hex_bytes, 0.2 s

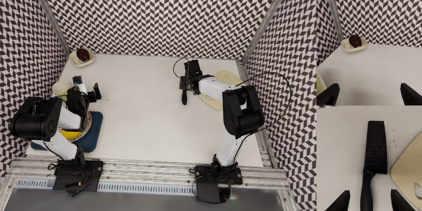R 184 745 624, 4 77 64, 99 4 -11, 58. L -337 722 580, -10 18 98, 99 -3 11, 88. Camera 844, 2 84 55, 100 -3 0

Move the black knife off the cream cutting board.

81279A8577CB72D836584800800800800800800000
